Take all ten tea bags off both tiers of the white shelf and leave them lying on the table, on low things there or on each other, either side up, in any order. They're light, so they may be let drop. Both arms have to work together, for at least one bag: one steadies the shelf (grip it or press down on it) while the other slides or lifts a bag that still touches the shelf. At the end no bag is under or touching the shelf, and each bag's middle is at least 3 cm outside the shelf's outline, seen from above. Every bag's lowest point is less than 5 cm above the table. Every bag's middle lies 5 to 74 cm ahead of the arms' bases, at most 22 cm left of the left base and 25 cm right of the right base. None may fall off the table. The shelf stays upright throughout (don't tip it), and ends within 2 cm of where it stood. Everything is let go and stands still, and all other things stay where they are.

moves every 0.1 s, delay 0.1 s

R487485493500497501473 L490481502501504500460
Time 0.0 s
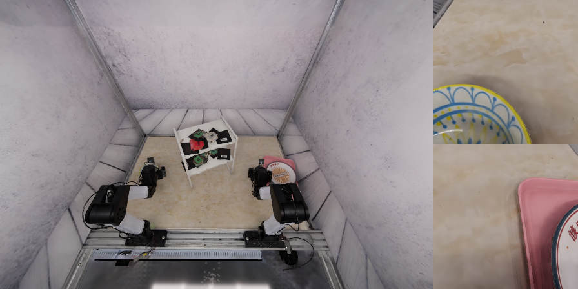C548 R566705379531546583595486473087 L391704381474547584597510524087

R474469486500494502473 L480462504501508499460
R465453482502491502485 L472444506503512499460
R464448481502492503500 L471434508504515499464
R467456478498493502500 L478442504500519499473
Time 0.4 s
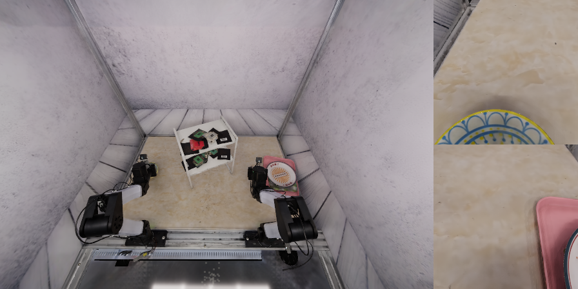C548 R556691376521541589598489482061 L381688383478542588597507521022

R467460477496493502500 L482452500496521499490
R468460474496493501500 L483455499495523498500
R469459473496493501500 L483453500496524497500
R469459473496493501500 L489448500497525496500
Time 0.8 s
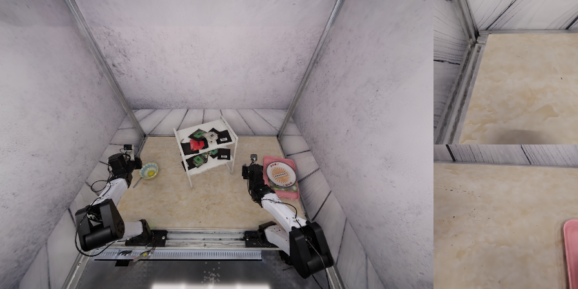C548 R542675370508540591600492495061 L369670385490542590599507507012

R470457474496493501500 L497449502497526496500
R471457474497494501500 L515452502497527495500
R471456474497494501500 L528453503497528494500
R470456474497494500500 L543457502497527494500
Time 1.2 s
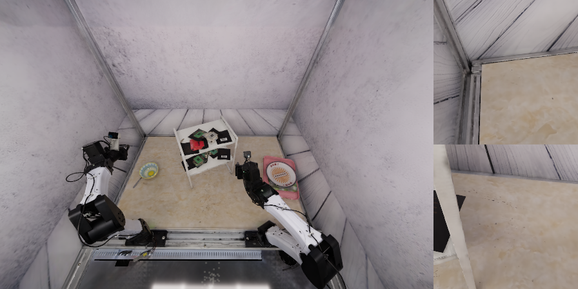C548 R528660363495540591599494508061 L367650388510540591599507486012

R470456475497494500500 L551461503497526494500
R475460478498495500500 L555472501497522494500
R480468482498497499500 L556480501497518494500
R485473484498498499500 L549486500496514494500
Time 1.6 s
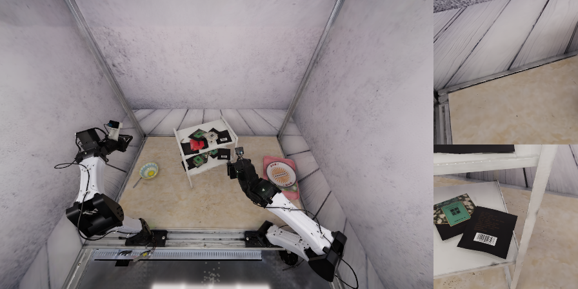C548 R515645356483540590598496520061 L381637390531540587594504465012

R484472485498498499500 L545486501497511496500
R484468485499497500500 L543482503499509497500
R483467486500497500500 L542483503500508497500
R484467486501497500500 L541485504500506498500
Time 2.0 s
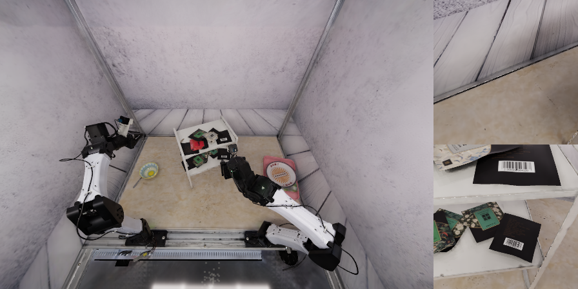C548 R507636351476540588596497528061 L396633391542540582589501453012

R483467486501497500500 L540485506500505498500
R483468486500497500500 L539485507501505498500
R486470488500498501500 L538484507501505498500
R489474489500498501500 L537485508501504499500
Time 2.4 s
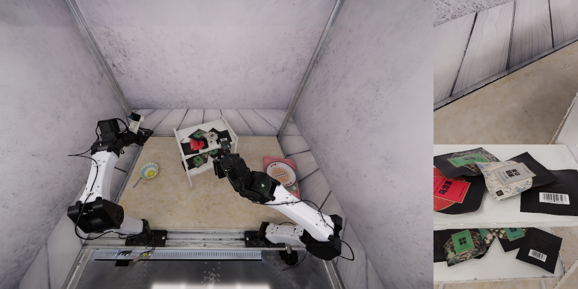C548 R498625347468539586594498535061 L410629392550539578584500446012

R492478491500498500500 L536484510502504499500
R497486494 L538484509502504499500
R502492497 L538484509502504498500
R506497499 L537484509502504498500
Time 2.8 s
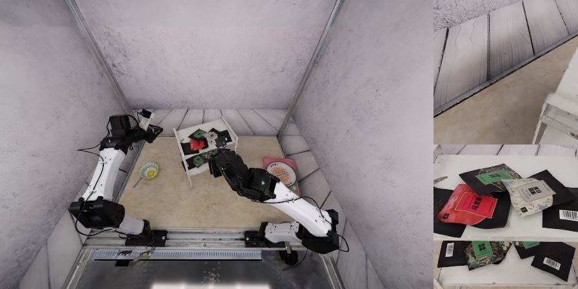C548 R494620345465539585592499539061 L424626394556538574580500440012

R506497500 L534484509502504498500
R505496500501503500500 L529485508502503499500
R504495500 L524487507502502499500
R503496500 L514491505
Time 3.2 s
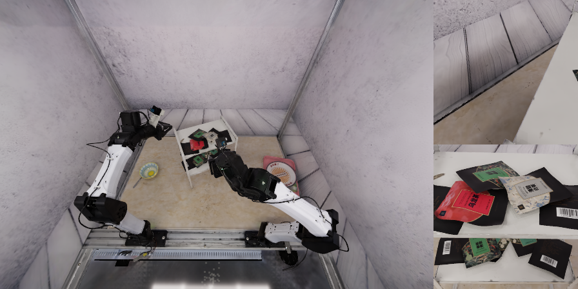C548 R495620345466539586593498537061 L436623395561537570576500435012

R502498500 L511492504501500499500
L510492504501501499500
L512492504
L512493503
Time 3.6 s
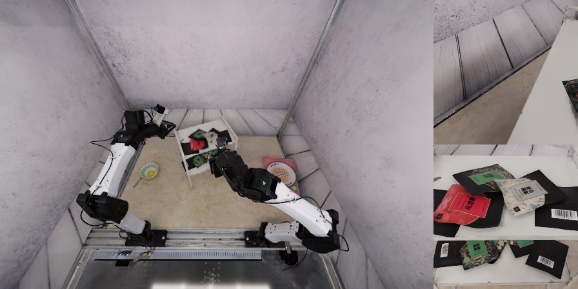C548 R496620345467538586593498536061 L439622396562536569575500433012

L511494503501501499500
L509493504
L508493504501501499500
L509493503
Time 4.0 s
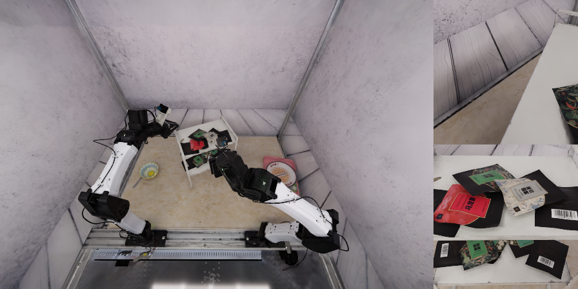C548 R495620345467538586593498536061 L443622396564536568573499432012

L506493503
L504495502
L501495502
L500496502
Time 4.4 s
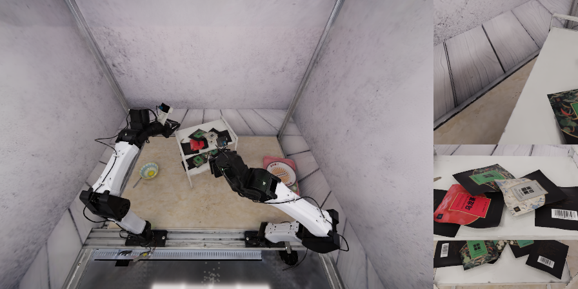C548 R495620345467538586593498536061 L444621396564536568573499431012

L500496502
L500496502
L500496502
L500498501
hold
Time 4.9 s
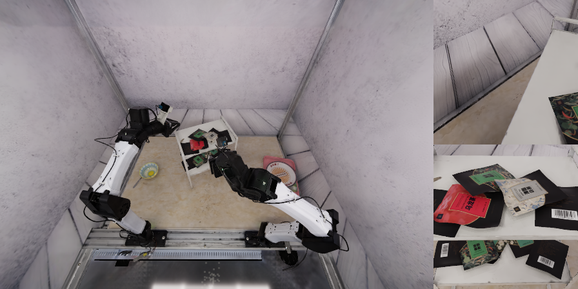C548 R495620345467538586593498536061 L444620396564535568573499432012

hold
hold
R494500514500499501500 L503511501
R488499528 L505521502
R482499538499498502500 L506530502500501500500
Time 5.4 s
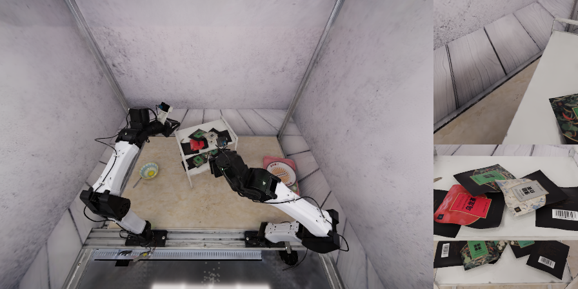C548 R495620347468539586594499535061 L445623397564536568573499432012

R477499542499496501500 L503527500498500501500
R476495541500494502500 L500516498499500501500
R478491540501494503500 L498521496494499502500
R478491540501495502500 L498529495491499502500
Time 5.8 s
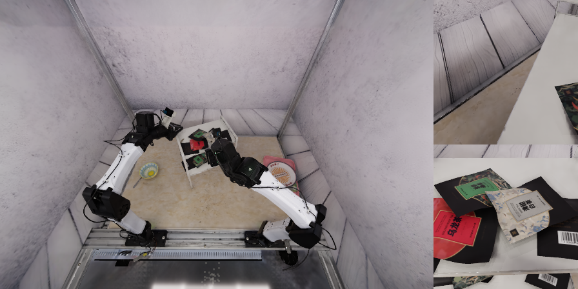C548 R491623361469543585594498535061 L446629398564537567573498431012

R477492541500495502500 L497538493487499503500
R477495541500495501500 L497546492484499503500
R479499542499496500500 L497545492484499503500
R481502542498496499500 L497545492484499503500
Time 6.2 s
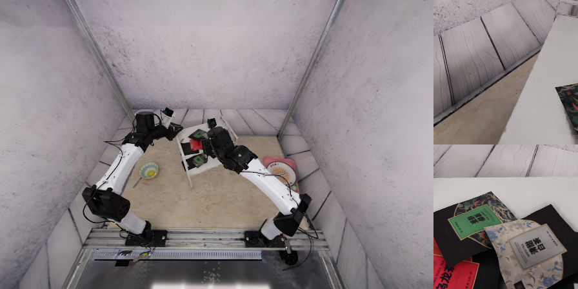C548 R485624375468544584593499536061 L446629398564536568573499431012

R482503541497496498500 L497545492484499503500
R483504540497496498500 L497545492483499503500
R483506540498496498500 L497545492483499503500
R483507538498496499500 L497545492483499503500
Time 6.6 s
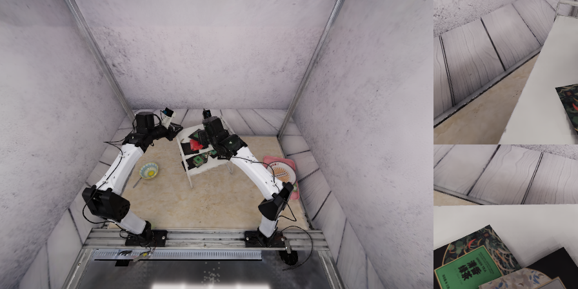C548 R480624389467545583593500537061 L446629398564535568573499431012

R484515537498497498500 L497545492483499503500
R485523535498497498500 L497545492483499503500
R490522524498497498500 L497545492483499503500
R495529514494498496500 L497545492483499503500
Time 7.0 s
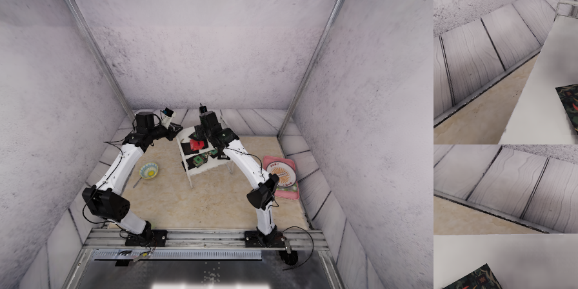C548 R475631399468549581593499537061 L446629398564535568573499431012

R498531507491498496500 L497545492483499503500
R499538503488498494500 L497545492483499503500
R505535489489499494500 L497545492483499503500
R510532474490500493500 L497545492483499503500
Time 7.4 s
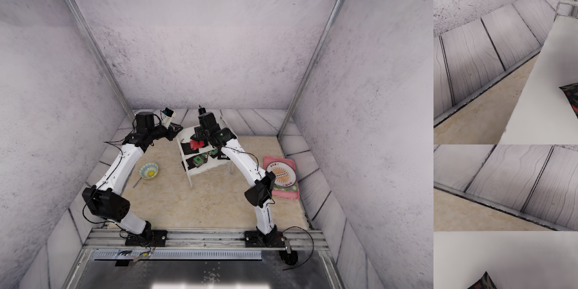C548 R475633400468550580593499538061 L446629398564535568573499431012

R513531465490500493500 L497545492483499503500
R518531456488499491500 L497545492483499503500
R520532455487499490500 L497545492483499503500
R521533456487499489500 L497545492483499503500
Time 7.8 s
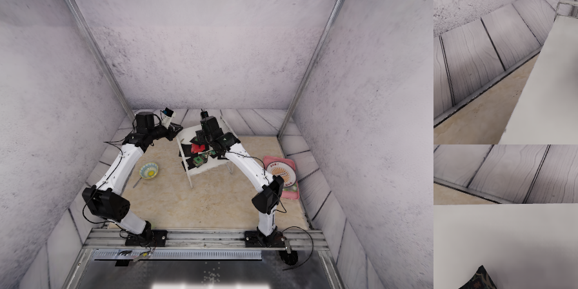C548 R479633390467551580593501538061 L446629398564535568573499431012

R523532454487499489500 L497545492483499503500
R524531452487500489500 L497545492483499503500
R524531453487500489500 L497545492483499503500
R525525454490500490500 L497545492483499503500
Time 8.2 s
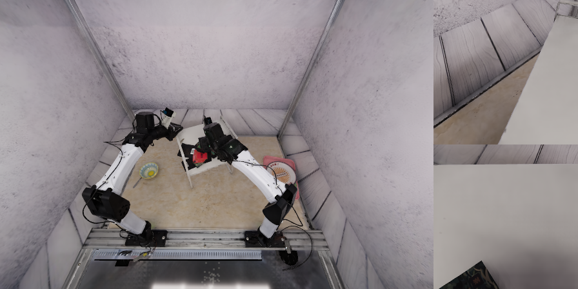C548 R483633377467554578593501538061 L446629398564535568573499431012

R525519454492500492500 L497545492483499503500
R524515457494500494500 L497545492483499503500
R519501466498501496500 L497545492483499503500
R514490477501502498500 L497545492483499503500
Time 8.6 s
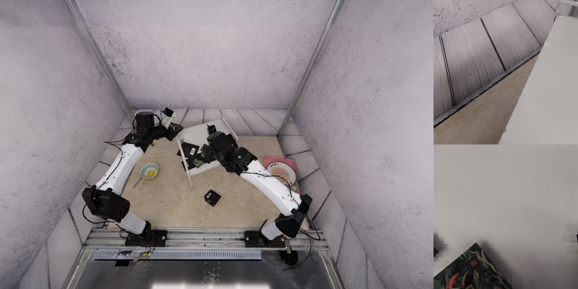C548 R489634364468557576592499540061 L446629398564535568573499431012

R510479486504502501500 L497545492483499503500
R509475490505502502500 L497545492483499503500
R509477494504502503500 L497545492483499503500
R508475494505502503500 L497545492483499503500
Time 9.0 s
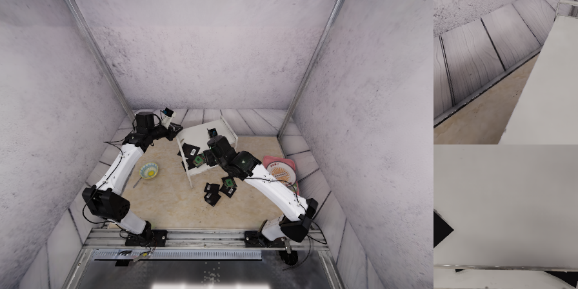C548 R489631360468555577592498540061 L446629398564535568573499431012

R507477494504502503500 L497545492483499503500
R505478494504502503500 L497545492483499503500
R505478495504502503500 L497545492483499503500
R506480496504502502500 L497545492483499503500
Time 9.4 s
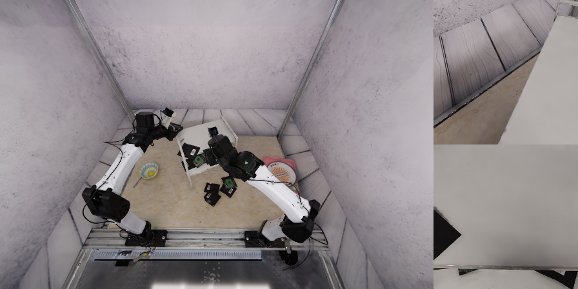C548 R489627359467552579592498539061 L446629398564535568573499431012

R506480496504502502500 L497545492483499503500
R506481495504502502500 L497545492483499503500
R506481495504502502500 L497545492483499503500
R506485497503501502500 L497546492483499503500
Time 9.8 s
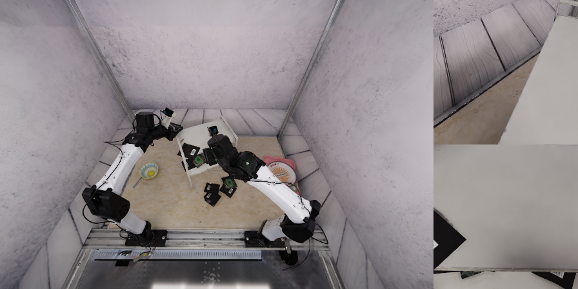C548 R489624358468550580592498539061 L446629398564535568573499431012

R507486498502502502500 L497545492483499503500
R507488499502501502500 L497545492483499503500
R507488499 L497546492483499503500
R506490499 L497545492483499503500
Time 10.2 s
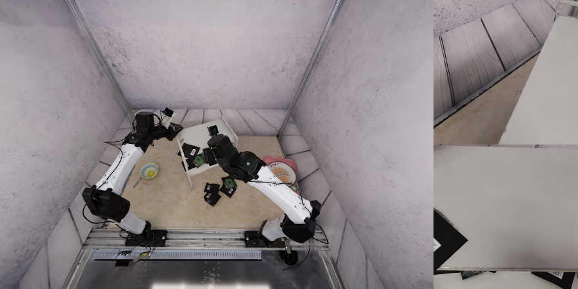C548 R489623357467550580592498539061 L446629398564535568573499431012

R505490498 L497545492483499503500
R505490498 L497546492483499503500
R504493499 L497545492483499503500
R503497500 L497545492483499503500
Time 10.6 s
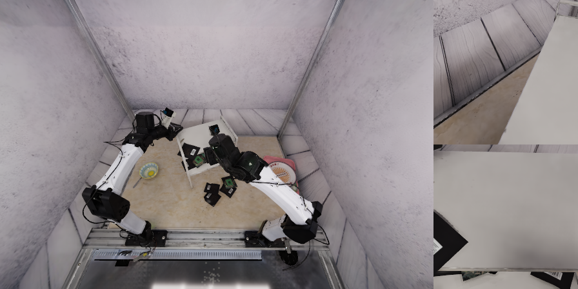C548 R490620357467548581592499539061 L446629398564535568573499431012

L497545492483499503500
R499502501 L497545492483499503500
R499502501 L497545492483499503500
R499502501 L497545492483499503500
R499502501 L497546492483499503500
R499502501 L497545492483499503500
R499502501 L497545492483499503500
R499501501 L497545492483499503500
R499501501 L497545492483499503500
R499501501 L497545492483499503500
L497545492483499503500
L497545492483499503500
R499501501 L497545492483499503500
L497545492483499503500
L497545492483499503500
L497545492483499503500
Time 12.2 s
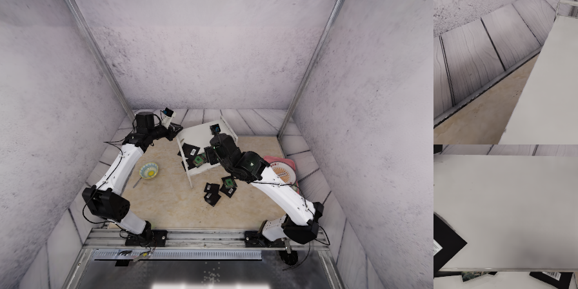C548 R490620357467548581592499538061 L446629398564535568573499431012

L497545492483499503500
L497545492483499503500
L497545492483499503500
R490503511499497500490 L497549492482499504500
R480506521498493499490 L497552491481499504500
R472509527497490499494 L497554491480499504500
R465512528496486498500 L497554491480499504500
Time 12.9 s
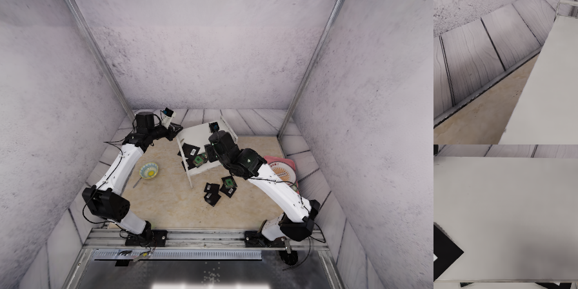C548 R488622363467550580592498539051 L446629398564535568573499431012

R462511526495483498500 L497553491480499504500
R463507524495483498500 L497552491481499504500
R464507524496483499500 L497552491481499504500
R465509523496482499500 L497552491481499504500
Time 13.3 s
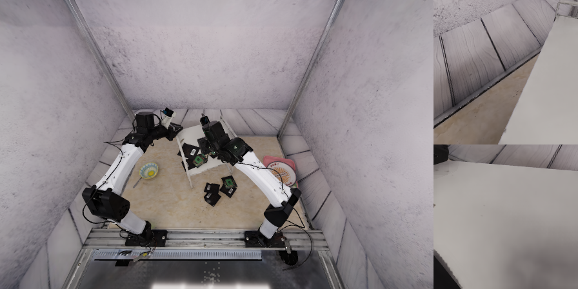C548 R478625374459554573587498549051 L446629398564535568573499431012

R467510523496483499500 L497552491481499504500
R471518523498487499500 L497552491481499504500
R475526522499490499500 L497552491481499504500
R481525515499493500500 L497552491481499504500
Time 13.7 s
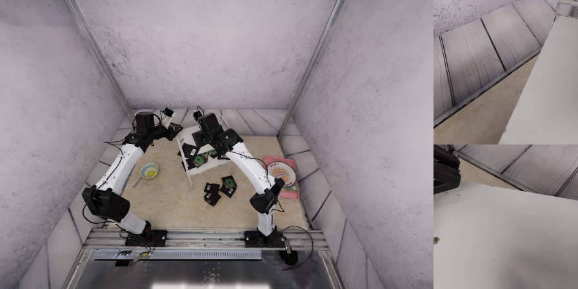C548 R471629383453557568582499557051 L446629398564535568573499431012

R487531509497494498500 L497552491481499504500
R493539502493496496500 L497552491481499504500
R496544497491496494500 L497552491481499504500
R503535483493497495500 L497552491481499504500
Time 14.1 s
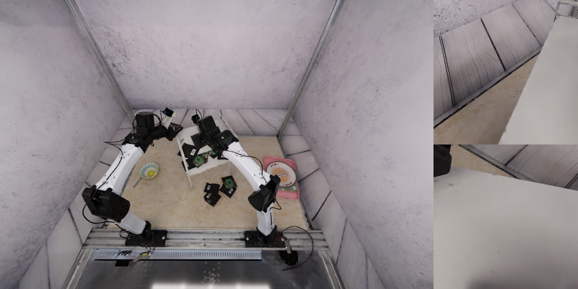C548 R468635386452557566581499559051 L446629398564535568573499431012

R512534466492498493500 L497552491481499504500
R518532456492498492500 L497552491481499504500
R523532450490498491500 L497552491481499504500
R525531449491498491500 L497552491481499504500
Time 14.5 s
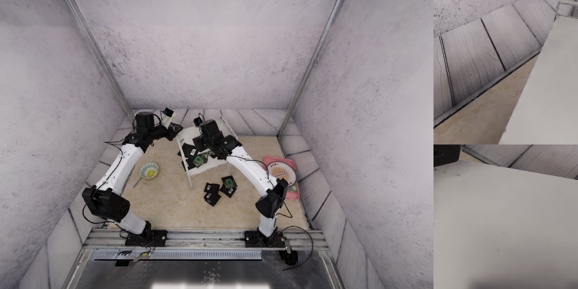C548 R472635378451555567581500559051 L446629398564535568573499431012

R527530451491498491500 L497552491481499504500
R524523450493501495500 L497552491481499504500
R519515450495504500500 L497552491481499504500
R512514459496504501500 L497552491481499504500
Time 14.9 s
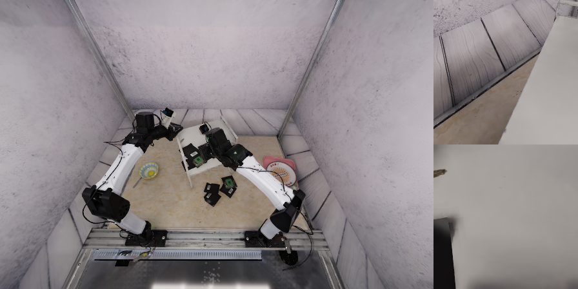C548 R480635366453555569583500556051 L446629398564535568573499431012

R509514467496509505500 L497552491481499504500
R507513475496514509500 L497552491481499504500
R508508479498520513500 L497552491481499504500
R509497482502524518500 L497552491481499504500
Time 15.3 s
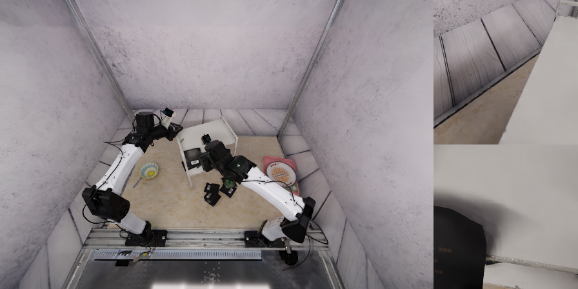C548 R481641355457557570587505549051 L446629398564535568573499431012

R508494486503525521500 L497552491481499504500
R507497489503526522500 L497552491481499504500
R505502493500523525500 L497552491481499504500
R503506495498520527500 L497552491480499504500
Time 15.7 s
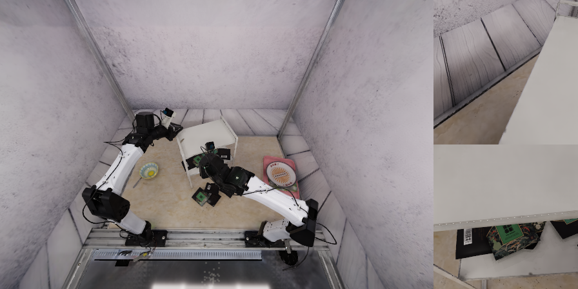C548 R481642350464550579593519531051 L446629398564535568573499431012

R501509497497517529500 L497552491481499504500
R498508497497515531500 L497552491481499504500
R494510496496514532500 L497552491481499504500
R491512497496513532500 L497552491480499504500
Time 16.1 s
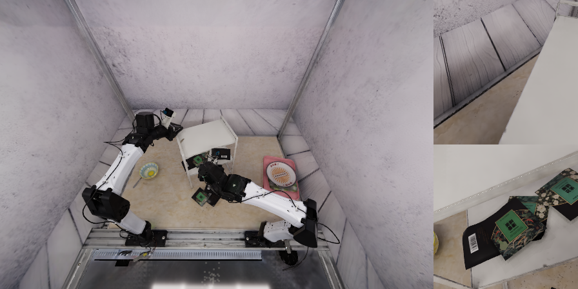C548 R480648349466546582590541515051 L446629398564535568573499431012

R489516498496513532500 L497552491481499504500
R488520498496513532500 L497552491481499504500
R488519498496513532500 L497552491481499504500
R488519498496513532500 L497552491481499504500
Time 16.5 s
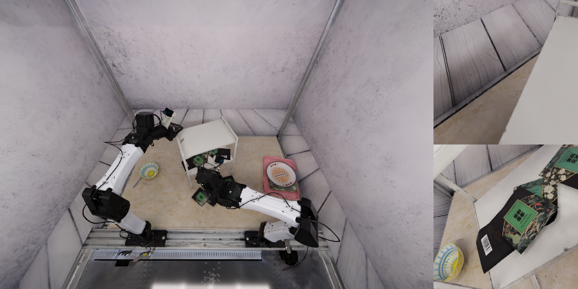C548 R477655348464540584576564502051 L446629398564535568573499431012

R488519499495513531500 L497552491480499504500
R489520498495512531500 L497552491480499504500
R490518500495512530500 L497552491481499504500
R491517502495512530500 L497552491481499504500
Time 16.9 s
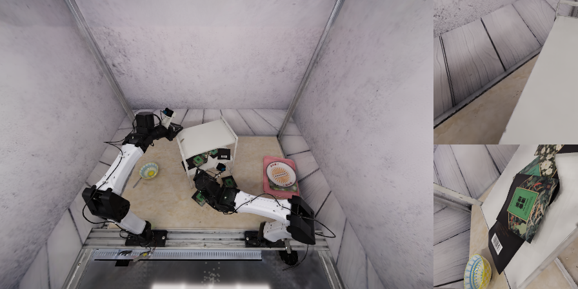C548 R474662348464535587556582490051 L446629398564535568573499431012

R490509507495511529500 L497552491480499504500
R491502510495509526500 L497552491481499504500
R492498511495506522500 L497552491481499504500
R495497507497504515500 L497552491481499504500
